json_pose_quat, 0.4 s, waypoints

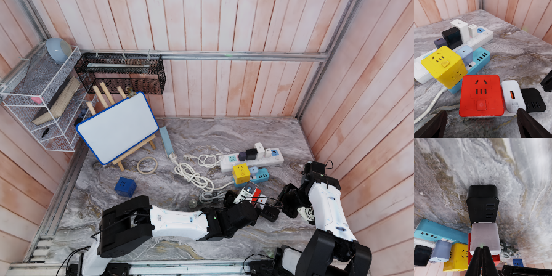R 201 -320 101, 20 31 -93, -83 55 1, 0. L 223 -210 108, 71 -52 -48, -60 -80 -1, 80. Camera -115 -43 872, 64 -2 -77, -2 -100 1
{"right": {"position": [0.201, -0.320, 0.101], "rotation": [0.164, -0.464, 0.866, 0.091], "gripper": 0.000}, "left": {"position": [0.223, -0.210, 0.108], "rotation": [0.156, 0.817, -0.272, 0.484], "gripper": 0.080}}

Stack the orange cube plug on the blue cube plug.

{"left": {"position": [0.236, -0.222, 0.120], "rotation": [0.178, 0.807, -0.248, 0.505]}}
